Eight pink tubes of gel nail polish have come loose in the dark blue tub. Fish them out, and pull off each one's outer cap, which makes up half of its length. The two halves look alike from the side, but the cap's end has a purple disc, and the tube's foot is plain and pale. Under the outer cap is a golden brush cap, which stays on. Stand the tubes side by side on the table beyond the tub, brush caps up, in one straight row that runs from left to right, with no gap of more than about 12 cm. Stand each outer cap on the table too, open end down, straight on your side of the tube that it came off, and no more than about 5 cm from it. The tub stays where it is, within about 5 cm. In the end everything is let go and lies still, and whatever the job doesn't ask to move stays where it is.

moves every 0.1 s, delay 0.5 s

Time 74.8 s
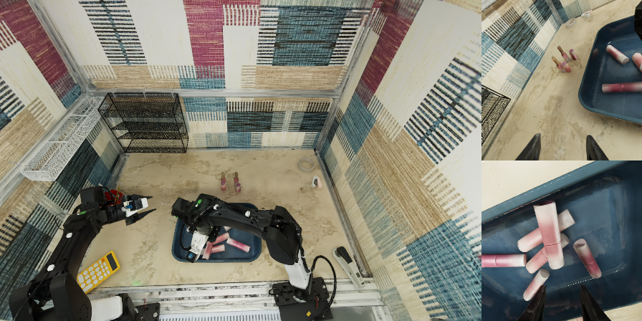C548 R469701331498599512407494535035 L417677353572542554531550419045

R509501492498495495500
R509501491498496495500
R509501491497496495500
R509500492498497495500
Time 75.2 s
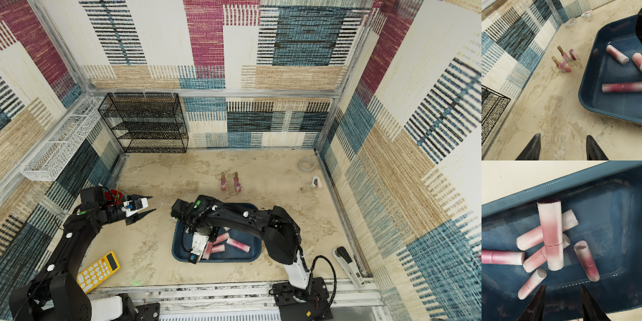C548 R469703332500599513404496529035 L417677353572542554531550419045

R508500494498498496500
R506500496498499497500
R503499498
hold
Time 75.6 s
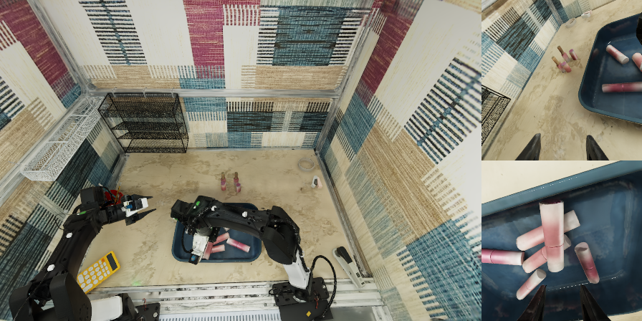C548 R469703331500599513404497527035 L417677353572542554531550419045

hold
R498499501
R498499501
R498499501
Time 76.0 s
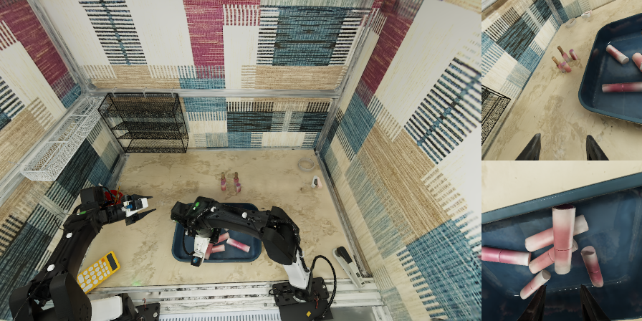C548 R471703330504599512403501525036 L417677353572542554531550419045

R498499501
R498499501
R498499501
R498499501
R498499501
R496508501
R495517502499501502500
R495526502
R497530501
R498528500
R498523500
R499519500
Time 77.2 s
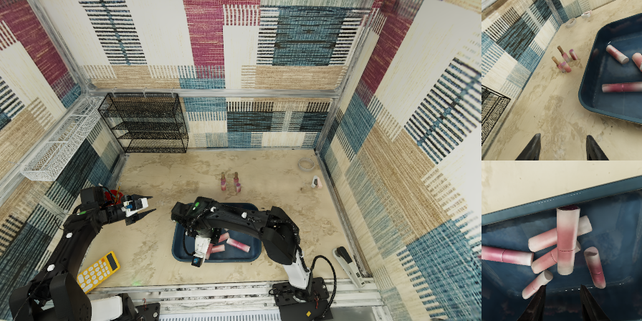C548 R470704330504599512403501525036 L417677353572542554531550419045

R500517500
R501516499
R502514499
R502513499
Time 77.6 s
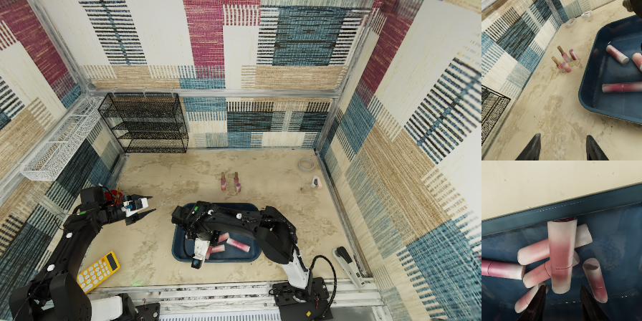C548 R470711330504599511403501525036 L417677353572542554531550419045

R502514499
R503515499
R504514498
R504510498
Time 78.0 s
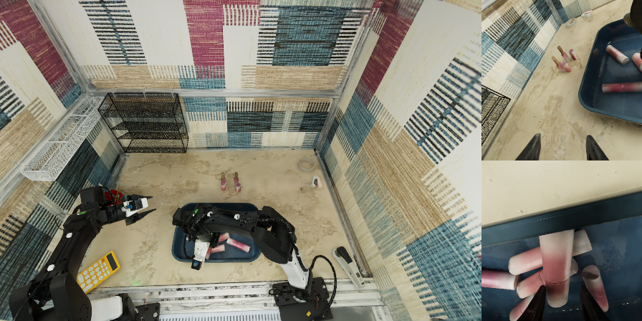C548 R469715330503599511403500525036 L417677353572542554531550419045

R504507499
R504506499
R504506498
R505506498
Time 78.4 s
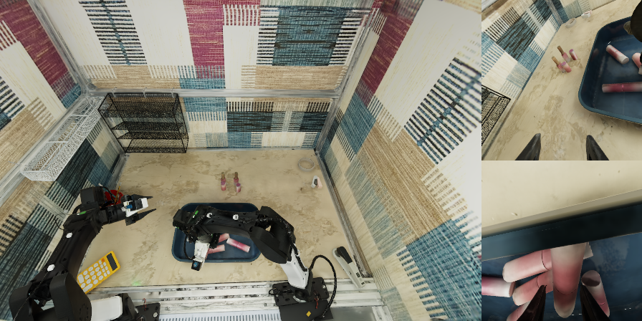C548 R469717330503599511403500525036 L417677353572542554531550419045

R504505499
R502503500
R501500500
hold
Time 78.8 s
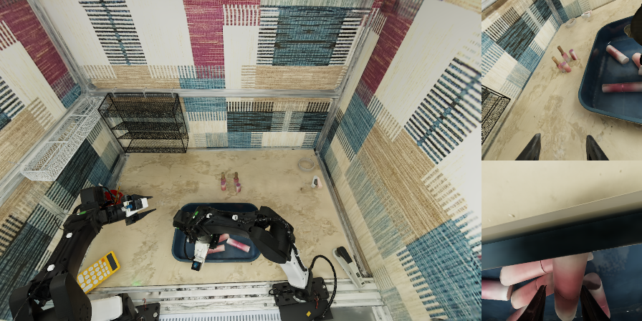C548 R469718330502599511403499525036 L417677353572542554531550419045

hold
hold
hold
R500500500499500500464
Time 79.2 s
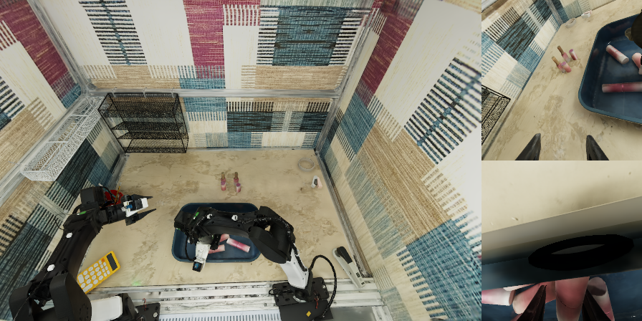C548 R470719329503599510403500525036 L417677353572542554531550419045

R500500500499500500464
R500500500499500500477
R500500500500500500476
R500500500500499500476
R500486500502502501490
R500473500505504503490
R501458501508507506490
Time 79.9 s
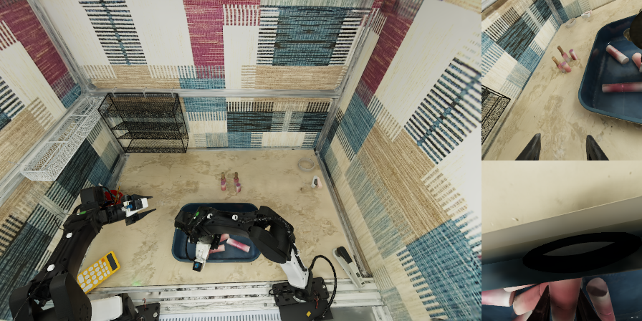C548 R470719330503599510403500525024 L417677353572542554531550419045

R501444503512510509490
R499439502513511511490
R502441500515514513490
R506447500516517514490
R511453500517519515490
R515459499517520516490
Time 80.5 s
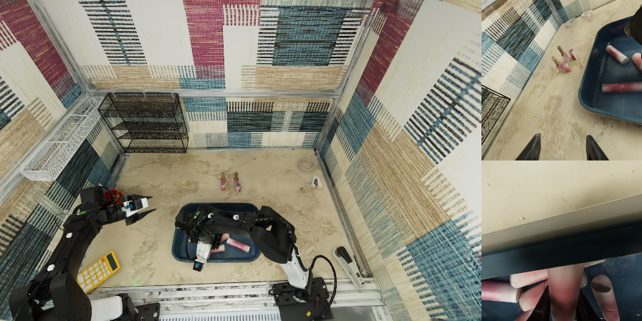C548 R471715329503599512404499529024 L417677353572542554531550419045

R515464500516521517490
R513467501516522519490
R511467502516523521490
R511467502516523523490
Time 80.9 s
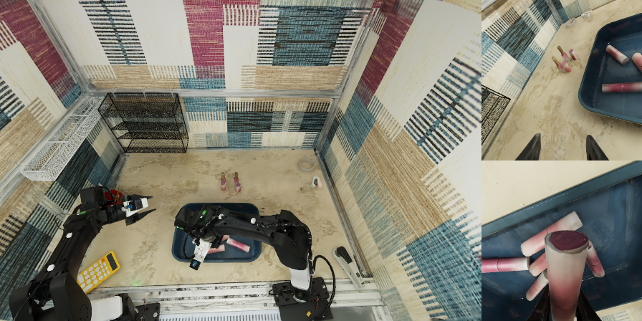C548 R473700328494597525409484539024 L417677353572542554531550419045

R511467503516523524490 L511495495502504498500
R511467503515523525490 L523490489504509496500
R509468504514521525490 L534485483506513494500
R508470504513520524490 L542477479508516492500
